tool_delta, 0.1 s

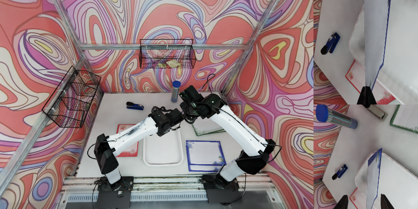R 160 573 434, -7 81 58, 49 54 -68, 44. L 5 665 391, -14 83 55, 47 54 -70, 1. Camera 882, 0 77 64, 100 0 0

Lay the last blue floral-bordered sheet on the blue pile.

R500500500500500500501 L509493487502507499499
